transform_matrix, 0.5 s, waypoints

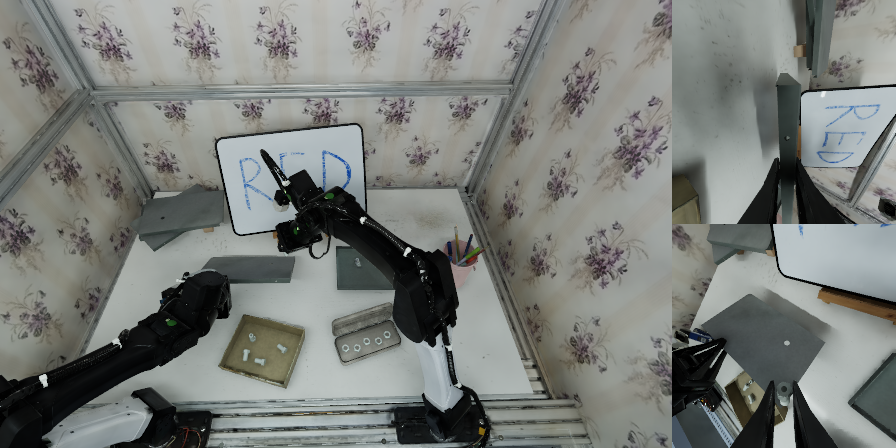R 363 46 190, 22 52 -83, 55 -77 -34, 15. L 301 200 128, 84 0 -54, 54 -1 84, 12. Camera -146 -66 863, 65 -2 -76, -2 -100 0
right matrix: 0.810 0.545 0.216 0.363 0.376 -0.766 0.521 0.046 0.449 -0.341 -0.826 0.190; gripper: 0.015
left matrix: 0.006 0.539 0.842 0.301 1.000 -0.011 0.000 0.200 0.009 0.842 -0.539 0.128; gripper: 0.012

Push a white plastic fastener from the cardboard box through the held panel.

right matrix: 0.805 0.550 0.223 0.365 0.373 -0.761 0.531 0.047 0.462 -0.344 -0.817 0.193; gripper: 0.000
left matrix: -0.006 0.546 0.838 0.304 1.000 -0.005 0.011 0.191 0.010 0.838 -0.546 0.119; gripper: 0.000
